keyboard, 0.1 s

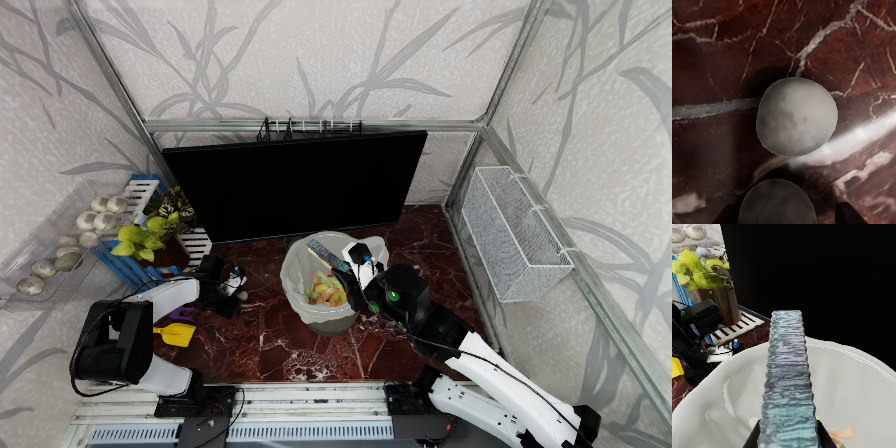R 10 553 334, -71 23 66, 68 0 73, 23. L -343 873 379, 9 98 15, 91 -2 -42, 52. Camera 894, 0 76 65, 100 0 0

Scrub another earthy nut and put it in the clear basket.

R> x23
